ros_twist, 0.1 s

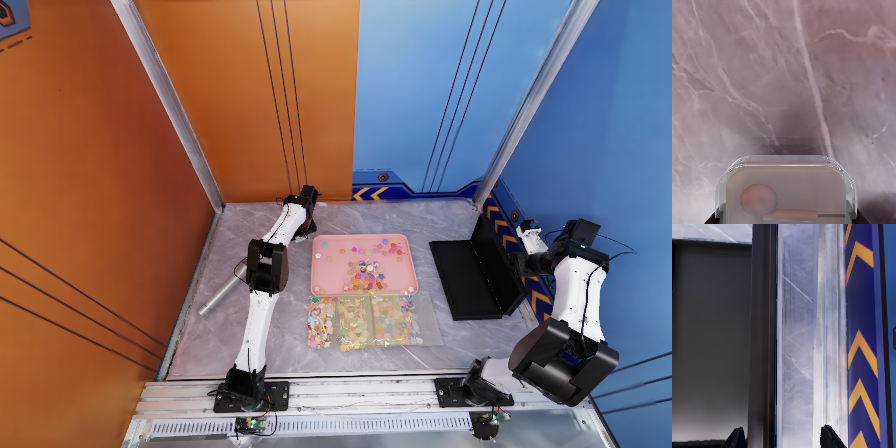R 289 -469 197, 53 -8 -84, 1 -99 10, 40. L 540 209 48, 30 21 -93, 47 -88 -4, 56. Camera -142 63 887, 66 0 -75, -2 -100 -2

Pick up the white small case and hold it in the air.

right_twist: {linear: {x: -0.069, y: 0.031, z: 0.093}, angular: {x: 0.00, y: 0.00, z: 0.00}}
right_gripper: {position: 0.041}
left_twist: {linear: {x: -0.072, y: -0.063, z: 0.059}, angular: {x: -0.48, y: -0.01, z: -0.19}}
left_gripper: {position: 0.050}
